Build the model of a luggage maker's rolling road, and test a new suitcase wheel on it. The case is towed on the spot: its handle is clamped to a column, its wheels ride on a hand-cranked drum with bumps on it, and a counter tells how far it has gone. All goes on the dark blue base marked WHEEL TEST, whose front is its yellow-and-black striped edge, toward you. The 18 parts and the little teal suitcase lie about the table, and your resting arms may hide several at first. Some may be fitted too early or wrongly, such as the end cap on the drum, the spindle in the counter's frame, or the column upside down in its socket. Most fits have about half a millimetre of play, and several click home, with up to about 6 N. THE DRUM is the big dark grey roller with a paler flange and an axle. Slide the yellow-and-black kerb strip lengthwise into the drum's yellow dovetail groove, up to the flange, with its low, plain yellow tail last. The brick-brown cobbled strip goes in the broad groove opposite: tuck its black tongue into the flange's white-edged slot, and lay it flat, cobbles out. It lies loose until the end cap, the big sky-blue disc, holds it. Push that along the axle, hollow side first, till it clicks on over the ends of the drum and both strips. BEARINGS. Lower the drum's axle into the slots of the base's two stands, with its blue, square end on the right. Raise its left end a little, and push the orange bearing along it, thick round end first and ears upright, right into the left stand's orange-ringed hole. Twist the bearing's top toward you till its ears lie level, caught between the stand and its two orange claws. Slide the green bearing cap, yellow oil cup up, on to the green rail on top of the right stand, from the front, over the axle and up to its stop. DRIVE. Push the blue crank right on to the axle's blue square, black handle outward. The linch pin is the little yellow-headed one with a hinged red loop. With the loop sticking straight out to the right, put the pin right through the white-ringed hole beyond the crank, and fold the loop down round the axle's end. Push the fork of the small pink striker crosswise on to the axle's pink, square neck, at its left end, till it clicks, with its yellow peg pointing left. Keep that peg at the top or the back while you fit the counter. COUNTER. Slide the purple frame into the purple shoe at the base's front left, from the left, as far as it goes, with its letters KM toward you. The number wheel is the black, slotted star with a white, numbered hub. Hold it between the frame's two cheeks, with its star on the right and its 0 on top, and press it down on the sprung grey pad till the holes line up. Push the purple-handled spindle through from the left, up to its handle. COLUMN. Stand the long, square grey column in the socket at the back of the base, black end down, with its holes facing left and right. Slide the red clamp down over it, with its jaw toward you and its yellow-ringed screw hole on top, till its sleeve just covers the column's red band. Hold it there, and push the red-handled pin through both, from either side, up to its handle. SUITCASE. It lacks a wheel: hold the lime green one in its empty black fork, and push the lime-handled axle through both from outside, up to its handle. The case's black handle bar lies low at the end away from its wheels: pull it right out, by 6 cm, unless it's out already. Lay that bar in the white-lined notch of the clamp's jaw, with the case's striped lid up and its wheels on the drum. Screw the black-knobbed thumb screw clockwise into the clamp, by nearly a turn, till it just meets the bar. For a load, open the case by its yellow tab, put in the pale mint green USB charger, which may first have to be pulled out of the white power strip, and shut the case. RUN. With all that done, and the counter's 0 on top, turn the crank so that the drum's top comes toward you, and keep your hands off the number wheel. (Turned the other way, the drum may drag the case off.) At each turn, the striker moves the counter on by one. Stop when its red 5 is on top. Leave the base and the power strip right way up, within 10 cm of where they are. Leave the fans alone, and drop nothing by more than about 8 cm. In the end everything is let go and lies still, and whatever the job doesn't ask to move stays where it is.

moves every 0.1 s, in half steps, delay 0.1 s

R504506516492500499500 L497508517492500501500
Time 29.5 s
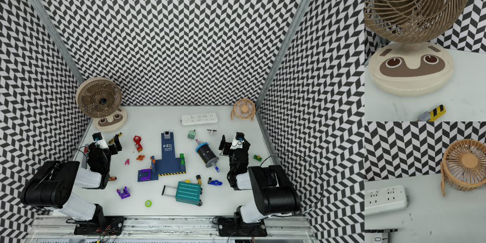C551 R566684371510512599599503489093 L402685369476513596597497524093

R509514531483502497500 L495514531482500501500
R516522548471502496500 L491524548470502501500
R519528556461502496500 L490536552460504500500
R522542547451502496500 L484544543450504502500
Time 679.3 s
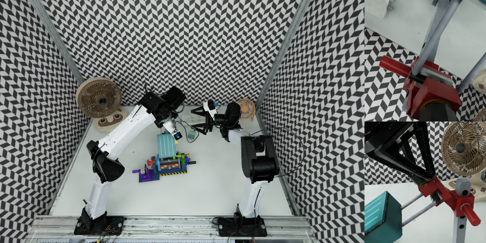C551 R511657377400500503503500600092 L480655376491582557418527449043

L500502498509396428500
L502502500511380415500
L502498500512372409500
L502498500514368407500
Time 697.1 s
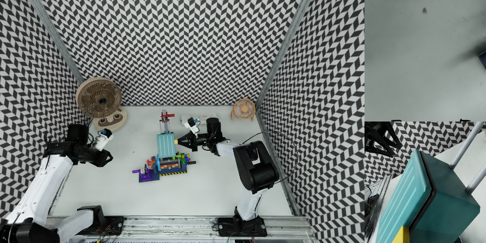C551 R493676357401513496503546589000 L416677337518590539591500459038

hold
hold
R501490494
R502480490
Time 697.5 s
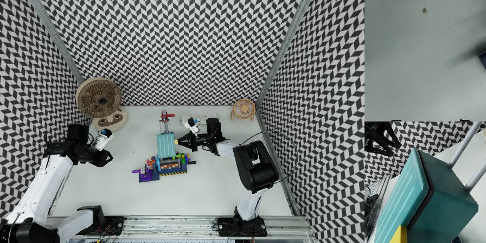C551 R493677357401513496503546589000 L416677337518590539591500459038

R503466481
R504448473
R494432462
R485426456
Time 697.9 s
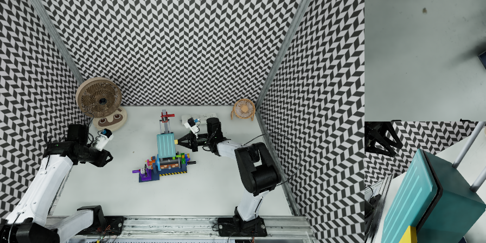C551 R493674355401514496503547588000 L416677337518590539591500459038

R470430452
R462432451
R454438454
R451440457
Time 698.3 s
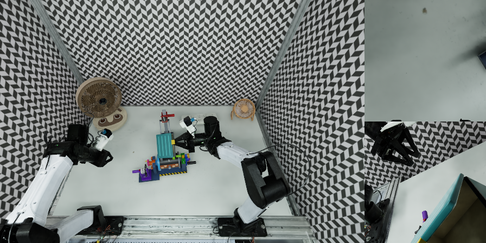C551 R488665348401514495502544590000 L416677337518590539591500459038

R442446467496504503500
R441450475496506503500
R456452489501506504500
R460452500505506505500
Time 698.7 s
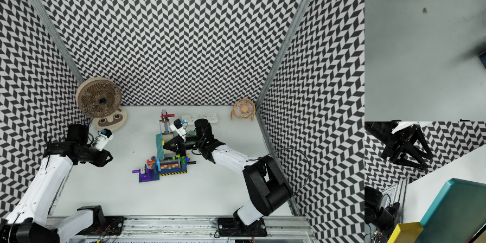C551 R478662341401516493502548588000 L416677337518590539591500460038

R464454506507506507500
R462460504505506507500
R466468503505504507500
R471474507505504505500
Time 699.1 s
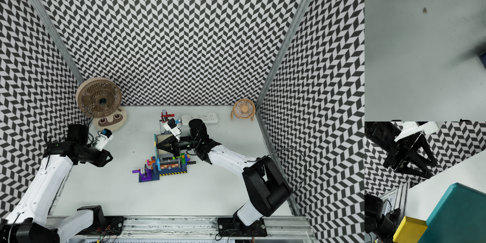C551 R473659340401516495503548588000 L415677337518590539591500460038

R475474510505504505500
R475472510505504507500
R477474510505502507500
R477474510505502507500
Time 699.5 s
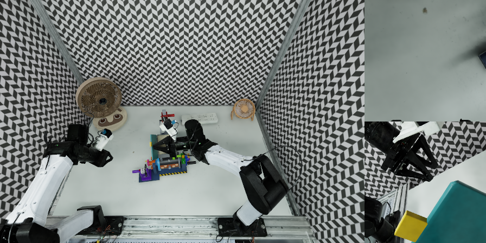C551 R469660340401516495503548587000 L415677337518590539591500460038

R479472509505502507500
R485472508507502507500
R489470508507502507500
R493468507507502507500
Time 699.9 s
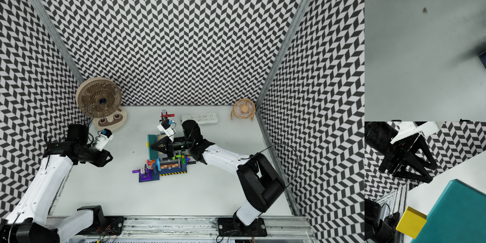C551 R467660340401516495503549587000 L415677337518590539591500460038

R493468507507502507500
R493470507505502507500
R495470507505502507500
R495474505505500507500
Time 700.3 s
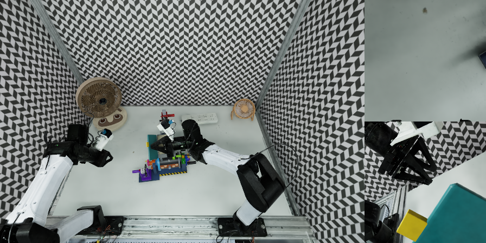C551 R467659340401516496504548588000 L415677337518590539591500460038

R496482503505500505500
R498490500
R500496500
hold
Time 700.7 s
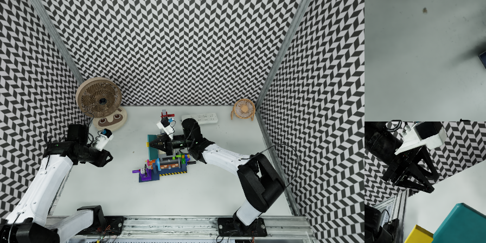C551 R466657341401513496503546589000 L415677337518590539591500460038

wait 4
R521498503
R541494506
R564480498
R583468485
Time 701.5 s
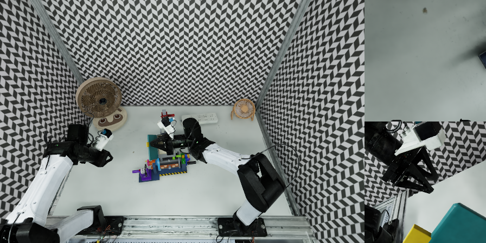C551 R468656342401513497503546589000 L415677337518590539591500460038

R575468472
R570452457498496498540
R571442446493496495540
R562456472482508487540
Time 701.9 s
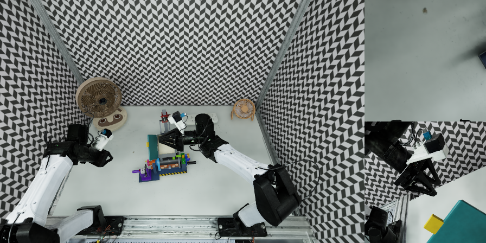C551 R479646340401511499504544590027 L415677337518590539591500460038

R551470500471518480523
R531502532464526475514
R524532549457532470500
R521552557453536469500
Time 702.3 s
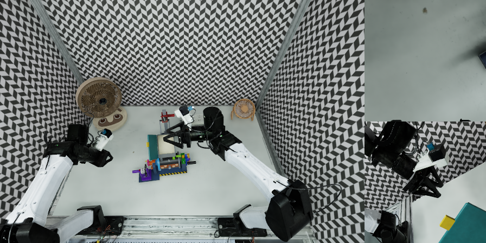C551 R485637340401516505512549586061 L415677337518590539591500460038

R520562566452538467500
R523568567452540467500
R526568565454540467500
R532570560458540466500
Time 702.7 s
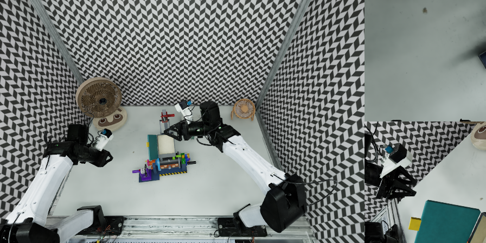C551 R486642350406531517533561572061 L415677337518590539591500460038

R533570558460540466500
R537574555460540466500
R541576552462542465500
R544578548462542465500
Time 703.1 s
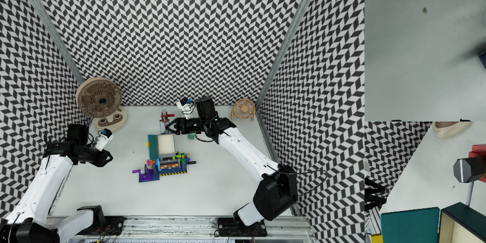C551 R488649359416547527554565554061 L415677337518590539591500460038

R548578545464542463500
R551576543466540463500
R555578540466540463500
R560580535468540461500
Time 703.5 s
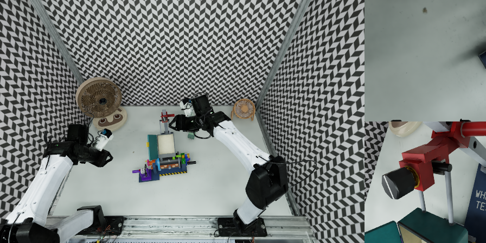C551 R492658367430563533572561533061 L415677337518590539591500460038

R563580531467540459500
R567580528469540458500
R571578525469540458500
R574580523471538456500
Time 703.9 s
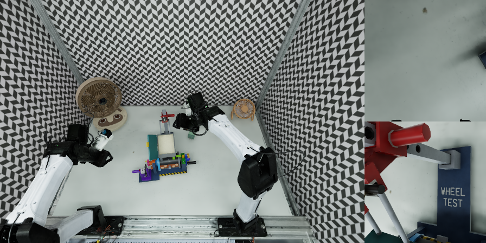C551 R497667373448578535585551512061 L415677337518590539591500460038

R576580523471538454500
R578582520472538452500
R580582520474536449500
R580586520476536449500
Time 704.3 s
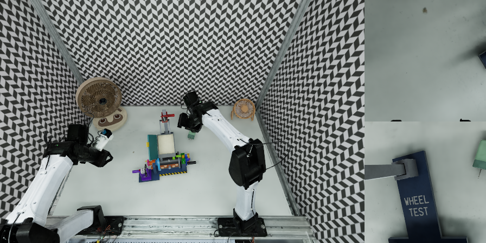C551 R504677379470589534594534493061 L415677337518590539591500460038

R578590522476534449500
R569572512479526459500
R557572513483520466500
R549568515486516472500
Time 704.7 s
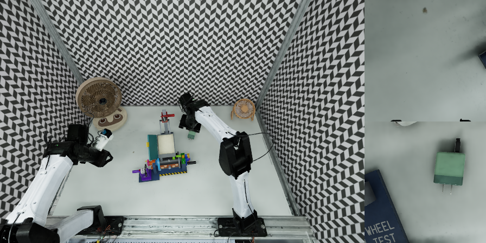C551 R510688385491595530597515479061 L415677337518590539591500460038

R542564522488516476500
R537564518488514478500
R535546505489510481500
R531538501490508485500
